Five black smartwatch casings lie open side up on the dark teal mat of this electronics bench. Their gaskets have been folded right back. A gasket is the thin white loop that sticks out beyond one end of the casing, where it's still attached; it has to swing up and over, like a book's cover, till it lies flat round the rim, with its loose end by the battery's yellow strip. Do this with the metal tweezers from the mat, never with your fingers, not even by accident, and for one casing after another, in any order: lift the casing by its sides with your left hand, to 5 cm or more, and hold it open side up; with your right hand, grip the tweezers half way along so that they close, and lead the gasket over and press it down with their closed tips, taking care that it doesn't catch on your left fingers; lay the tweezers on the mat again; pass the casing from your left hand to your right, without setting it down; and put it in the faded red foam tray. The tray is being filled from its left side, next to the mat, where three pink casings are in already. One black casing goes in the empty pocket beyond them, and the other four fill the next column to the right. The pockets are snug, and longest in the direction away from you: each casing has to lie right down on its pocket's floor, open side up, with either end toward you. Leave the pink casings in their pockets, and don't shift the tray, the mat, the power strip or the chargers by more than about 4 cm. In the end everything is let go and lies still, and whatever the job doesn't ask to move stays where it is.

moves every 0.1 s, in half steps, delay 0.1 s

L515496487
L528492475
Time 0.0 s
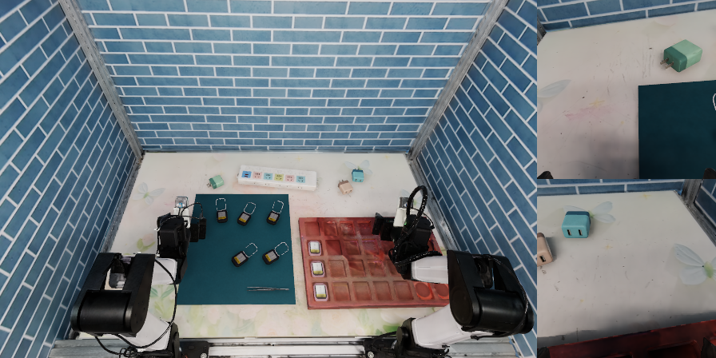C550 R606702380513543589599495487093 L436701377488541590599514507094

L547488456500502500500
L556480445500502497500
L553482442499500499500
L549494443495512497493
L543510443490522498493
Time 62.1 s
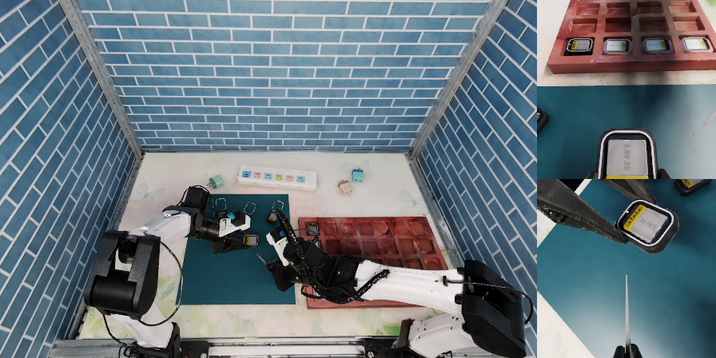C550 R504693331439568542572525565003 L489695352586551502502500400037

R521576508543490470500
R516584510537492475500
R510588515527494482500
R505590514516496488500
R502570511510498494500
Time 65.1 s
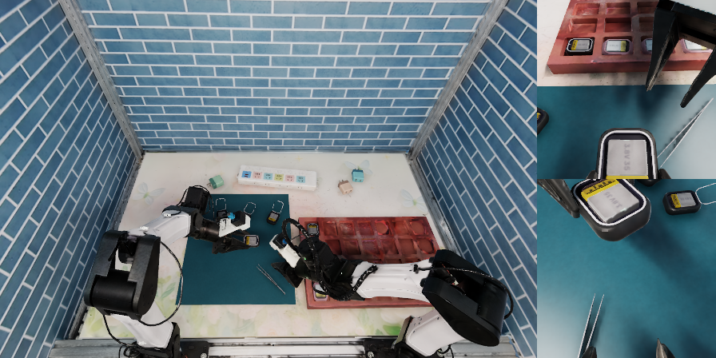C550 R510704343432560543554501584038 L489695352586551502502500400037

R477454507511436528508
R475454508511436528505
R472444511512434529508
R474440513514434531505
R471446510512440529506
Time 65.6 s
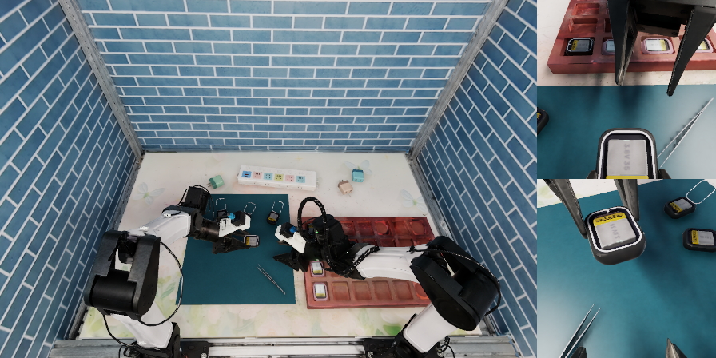C550 R509700349416550523527502596051 L489695352586551502502500400037

R472458498507448523500
R474470488502458517500
R477476486499470511500
R479480489498480510500
R479484492497486505500
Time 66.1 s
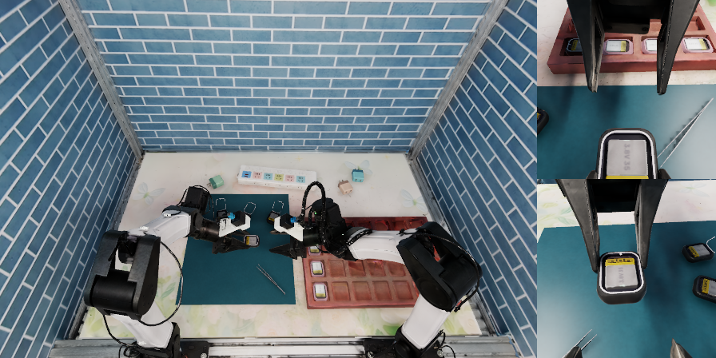C550 R505695352408540505505497600055 L489695352586551502502500400037

R478486496497488505500
R476484497497490505500
R481484493496490504500
R485486489496490504500
R487484488496492504500
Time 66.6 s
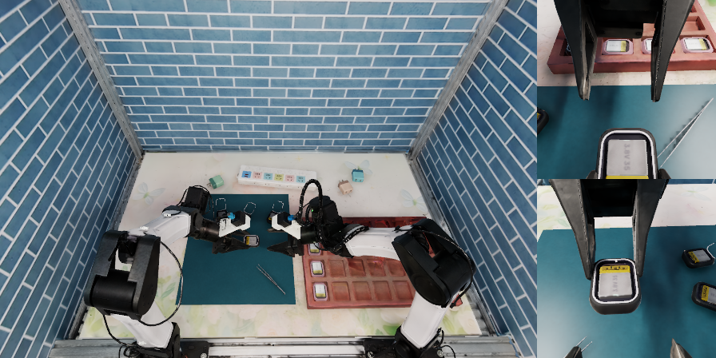C550 R503695354408539505504497600055 L489695352586551502502500400037

R489486488496492504500
R489488488496492504500
R489488488496492504500
R491488490496492504500
R493492493496494501500
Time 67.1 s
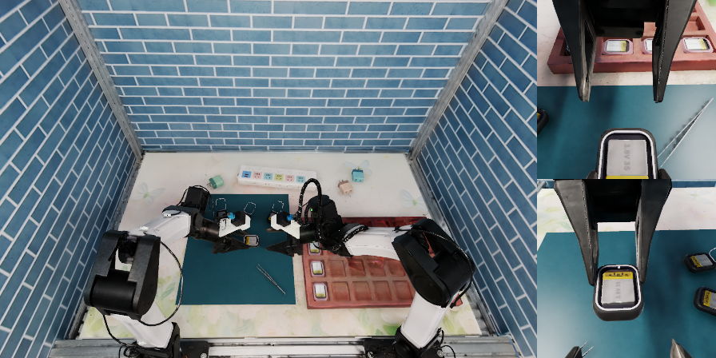C550 R502694353408538502501497600055 L489695352586551502502500400037

R498498494
R499502496
R500504497
hold
hold
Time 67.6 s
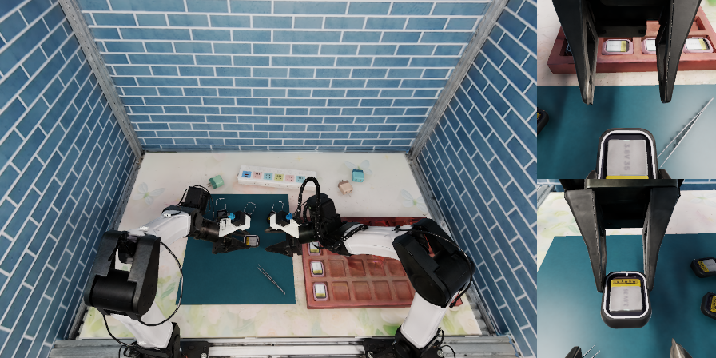C550 R501693352407538500500499600055 L489695352586551502502500400037

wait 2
R496500501
R490500501
R474502501
R463502503
R458500507
R462498512503506503500
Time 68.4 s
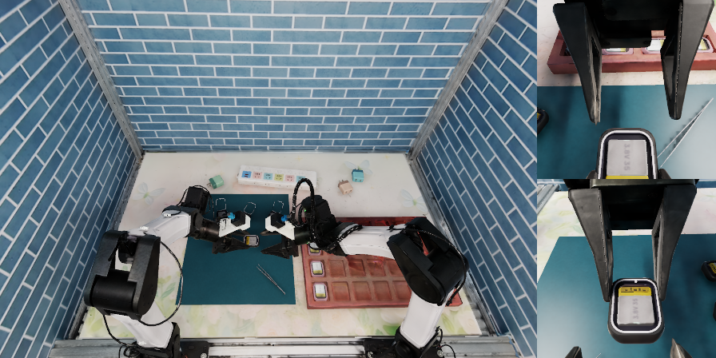C550 R497695350408539497497501600055 L489695352586551502502500400037

R471494515505506503500
R475492517505506503500
R482490516505506503500
R485488516505506503500
R492490515505506503500
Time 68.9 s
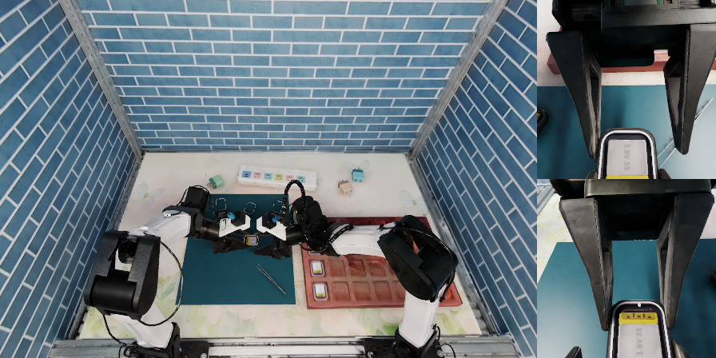C550 R492695350408538497497501600055 L489695352586551502502500400037

R493492514505506503500
R496492514505506503494
R496494514505506503494
R496494511504506502487
R498496510504504502487
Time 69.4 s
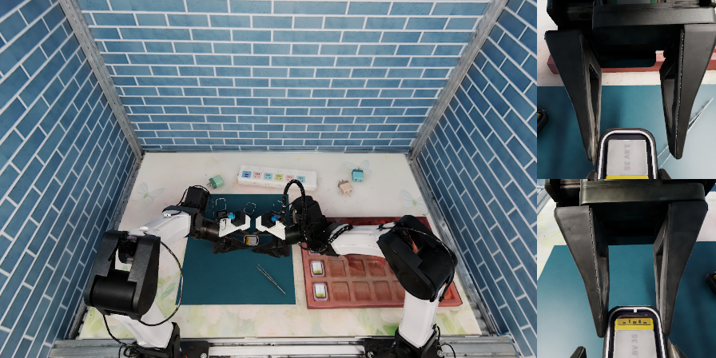C550 R492695351407538499499500600045 L489695352586551502502500400037

R498496507503502500487
R500498503503502500487
R500498503503500500487
R500498503503500500487
R500498503501500499494
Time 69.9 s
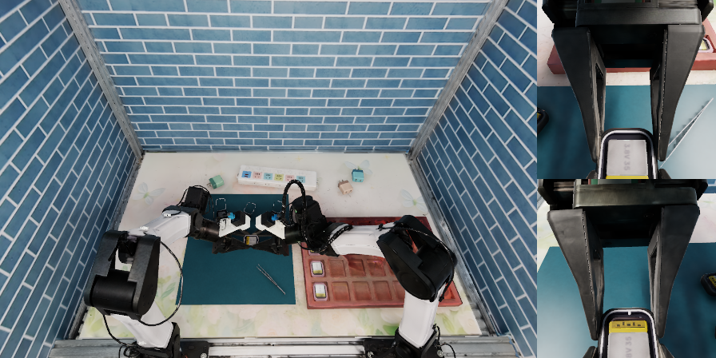C550 R492695352407538500499500600036 L489695352586551502502500400037

R500498503500500500494
R500498503500500500494
R500498503500500500504
L500500500500500500520
L500500500500500500520
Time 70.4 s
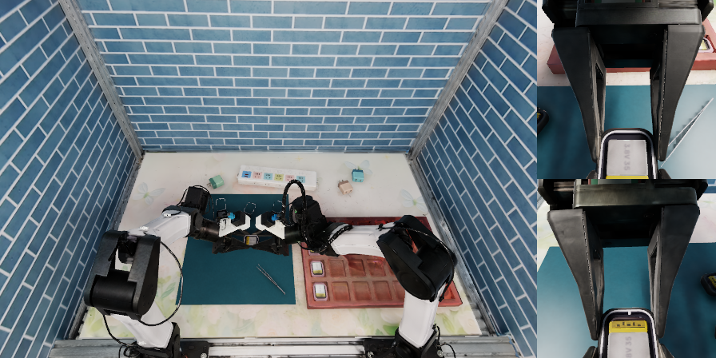C550 R492694352407538500500499600036 L489695352586551502502500400043

L500500500500500500513
R502504496
R503506495
R503506495
R503506495
R503506495
R503506495 L492498499
R503506495 L482496500
R512506495 L460492500
R520506496 L445488501500498500500
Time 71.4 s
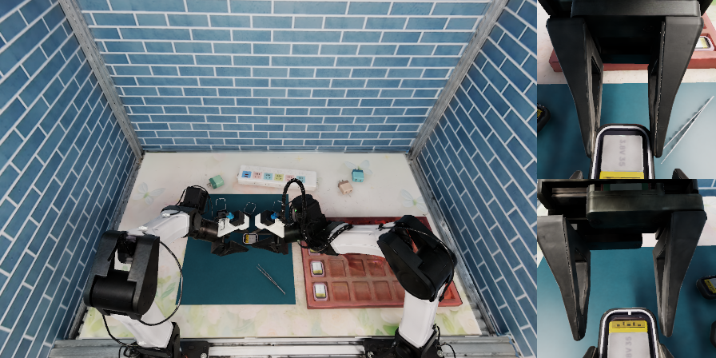C550 R491694353407537500500499600036 L486695352586552503503500400056

R537506497499506499500 L461492508500488497500
R552500502500512500500 L485500510497478497500
R563490511501528501500 L516508518497468497500
R561470521507540505500 L534506529499456499500
R558462529510550505500 L542504548503448500500
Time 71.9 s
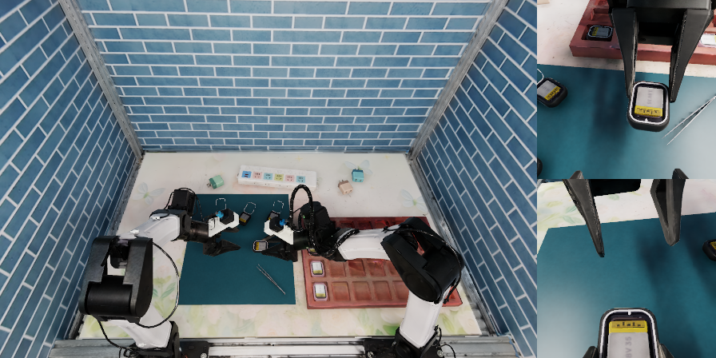C550 R501700350410542506508505600036 L483696353585551513516497401056

R557462538510554505500 L539502565506442500500
R561468545507558505500 L535502576507436499500
R564472545505562503500 L532498581507432499500
R567472545505562503500 L531496580510430499500
R568470544507564505500 L529494581511428498500
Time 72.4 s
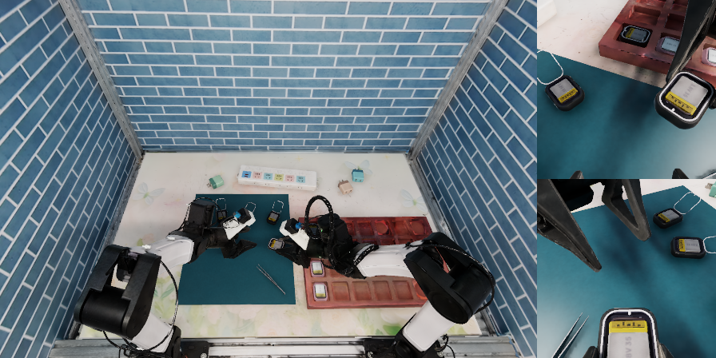C550 R513701352417546532538504592036 L493700359577553536544497410056

R567470542507564505500 L524500578509428498500
R568474541507564505500 L521508575506426498500
R570474540507564505500 L518508575506426498500
R569474535507562505500 L518504575509426498500
R569474533507562505500 L515494577513426497500
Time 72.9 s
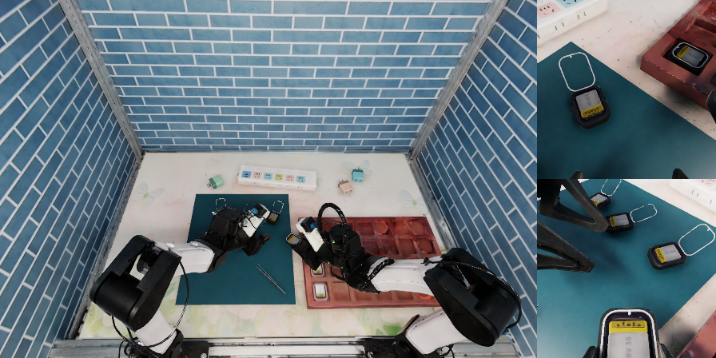C550 R527701356435549558568503574036 L502706366560556558571497429056

R572474533505562503500 L516482579514428495500
R575480530504562502500 L507476568516438494500
R578486527501564501500 L498476558514448495500
R581492522500564500500 L486478542512462495500
R582496521500564500500 L485480532512474495500
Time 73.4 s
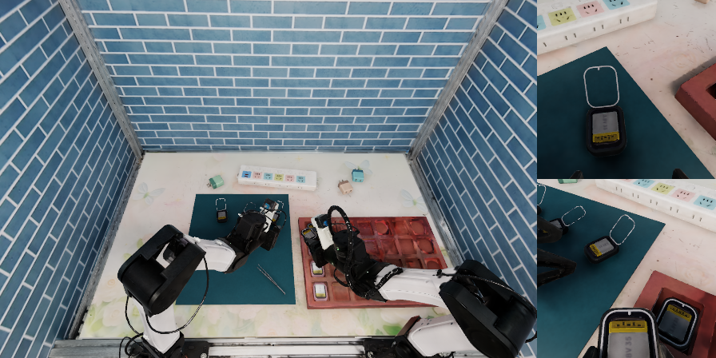C550 R537700360456549575587502550036 L506706374543554572586499450056

R585494518501564499500 L489482523510482496500
R583494518501562499500 L493484519510486496500
R564490512503548500500 L495484518510488499500
R556488512504542502500 L495484518510488499500
R549486513506538500500 L498486515509490498500
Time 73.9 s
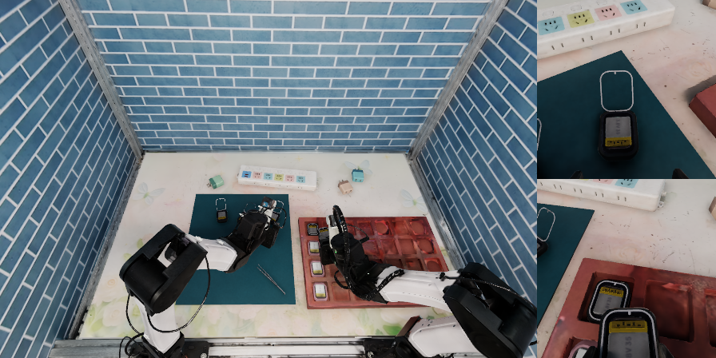C550 R550703362484553583598499520036 L505706376538553576590499456056

R544484514507536502500 L499486511506494498500
R533482513507528502500 L501490507
R522486515507522502500 L500496503
R515490516507516502500
R513494518508514503500
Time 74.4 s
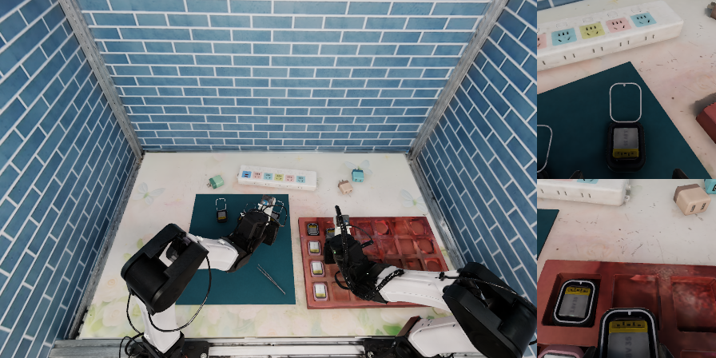C550 R555705362494554584600498508036 L505704377536550579591500459056

R510490518510514505500
R506486519512512505500
R506486519512512505500
R506484516512510505500
R506480516511510506500
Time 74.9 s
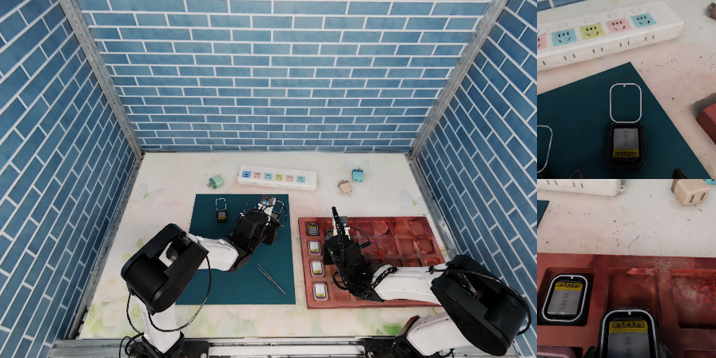C550 R555708363496555584600497506036 L505704377536550579591500459056

R508476515511510506500
R508478512510508505500
R508478512510508505500
R508478512511508504500
R508480512510508505500
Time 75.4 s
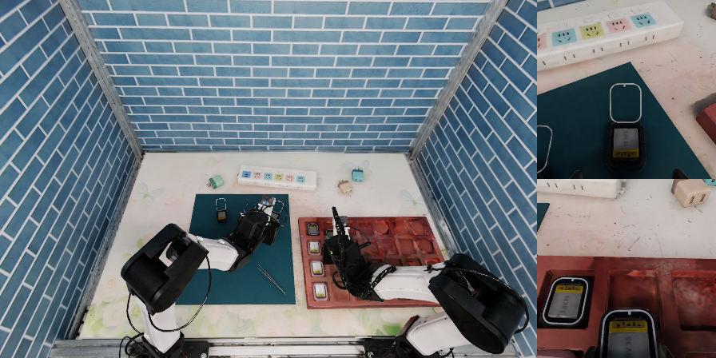C550 R555707363496554584600498506036 L505704377536550579591500459056

R508484509508506503500
R505490506504504502500
R501494501
hold
hold
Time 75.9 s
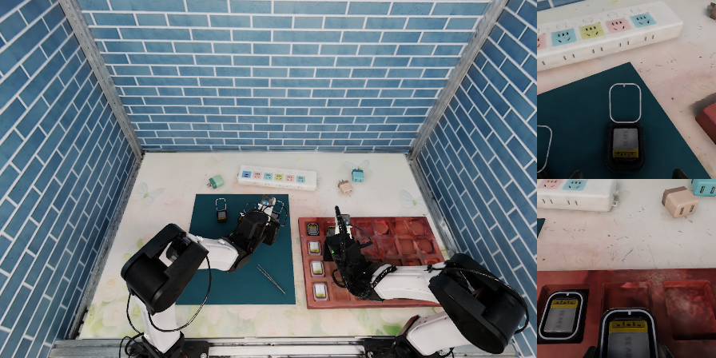C550 R556705365499551586600499502036 L505704377536550579591500459056

hold
hold
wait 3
R500504503 L501506504
R499506508 L502512506
R497512521 L507528517
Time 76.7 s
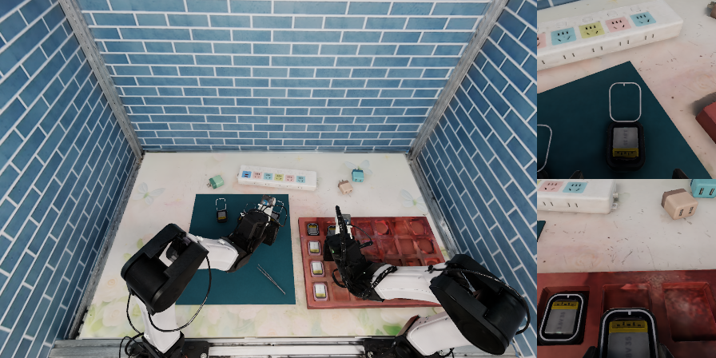C550 R556705365498550586600500502036 L505704377536551578591500459056

R497518532 L513540526
R490522543 L516540534
R484518546501492501500 L516530539507500496500
R482514540503492503500 L513512536510500494500
R481514530504492502500 L514504533512500495500
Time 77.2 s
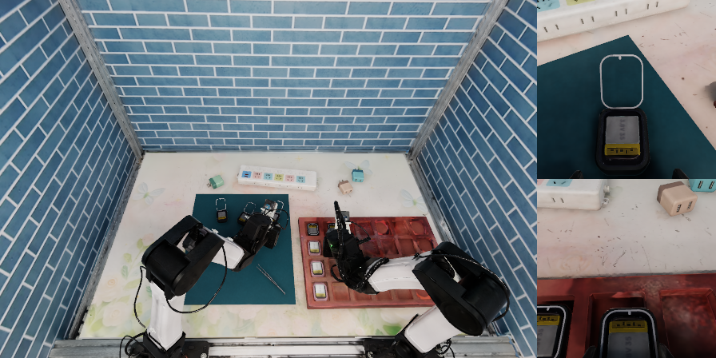C550 R558709370501552586600499500036 L506716380535555576591500458056

R482512522504492502500 L511498528512500495500
R485512519504492502500 L510496523509500495500
R488508516503494503500 L507494520507500496500
R489506515501494501500 L506494519507500496500
R488504511 L503494516506500498500
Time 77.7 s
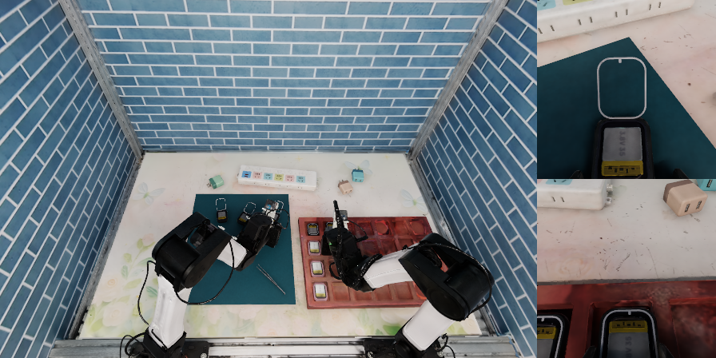C550 R557712372500551586600499501036 L507717382536552577591500458056

R490504509 L503494513
R491504508 L502494511
R491506508 L502494511
R491506508500496500514 L502494511504500499494
R493506507500496500512 L502494509504500499494
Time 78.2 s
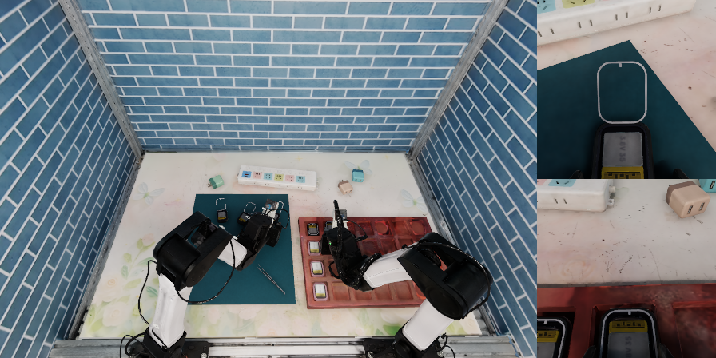C550 R556712373499551586600500502039 L507717383536552578591500458053

R496502504500496500508 L502496506503500500487
L501496504501500499487
L501498501501500499487
L500500500500500500487
L499502499500500500487
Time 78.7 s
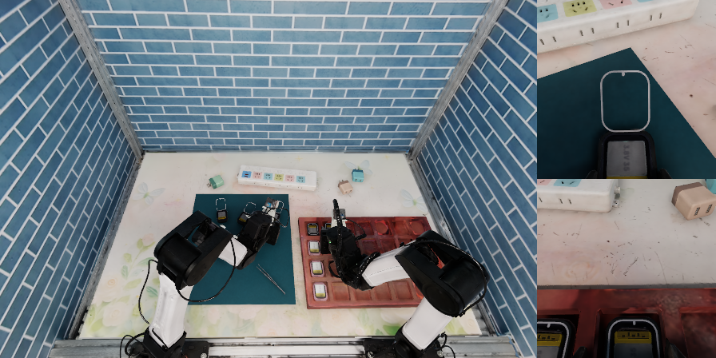C550 R556712374497550586600500504048 L508717384536550579591500458037

L499502499500500500487
L499502499500500500494
L499502499500500500494
L499502499500500500494
L499502499500500500504
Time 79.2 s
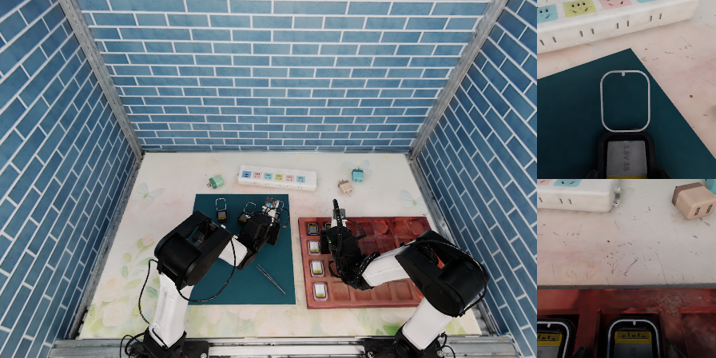C550 R556712374497550586600500504048 L508717384536550579591500458037

R501494499 L499488499
R501484499 L497476497
R499460496 L497442497
R498438494 L497406497
R484430476499492499500 L496388493500510500500
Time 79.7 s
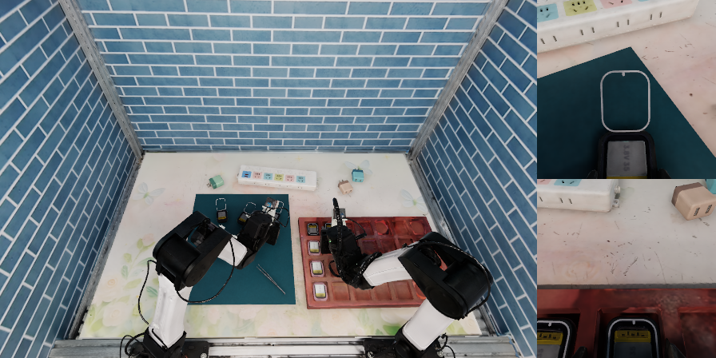C550 R555708374497550586600500504048 L507713383536551578591500458037

R470444454495484497500 L495390488501518499500
R460478428489474494494 L490430477499526501500
R451502415486468491494 L488468468496532504500
R456516411485468489500 L488490460494536505500
R458524407484468488500 L487500452494540505500
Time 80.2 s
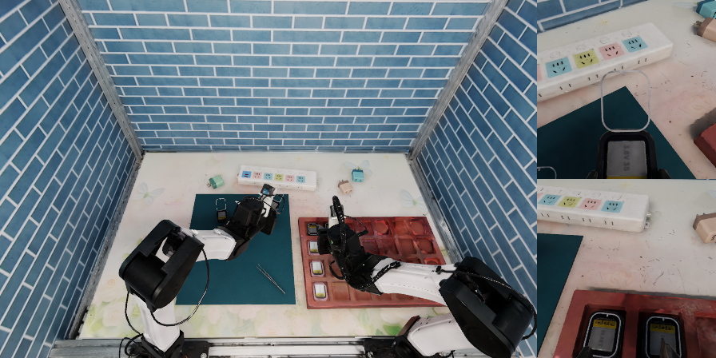C550 R547698365483551585598501519042 L505699383546549574585500447037

R457522410485468489500 L492492451498542504500
R459518411488468489500 L496484453501544501500
R459518411489468491494 L496480453501546501500
R460516410489468491494 L494482451500546500500
R462516411489468491495 L493484450500546500500
